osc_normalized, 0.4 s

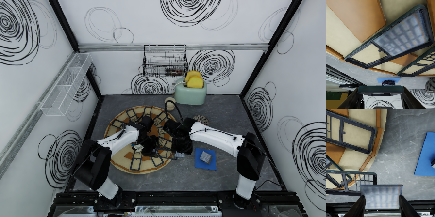R 212 -23 120, 1 2 -100, -10 -99 -2, 51. L 228 104 89, -8 -47 -88, 99 -16 -1, 54. Camera -123 66 885, 64 0 -77, 0 -100 0

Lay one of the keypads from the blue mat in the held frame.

[0.020, 0.135, -0.020, -0.008, -0.007, 0.003, 0.04, 0.000, 0.000, 0.000, 0.000, 0.000, 0.000, 0.10]
